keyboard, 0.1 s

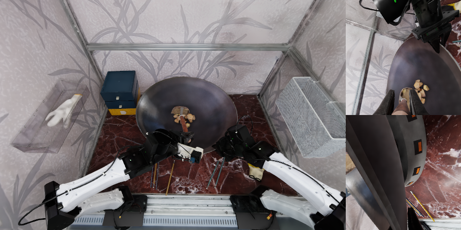R 199 717 340, -47 78 43, 35 60 -71, 6. L 68 567 316, 77 31 56, -1 88 -47, 19. Camera 881, -1 80 60, 100 1 0

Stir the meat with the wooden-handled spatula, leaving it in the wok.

R> a2 r1 s1 k1 j1 x6 L> x19
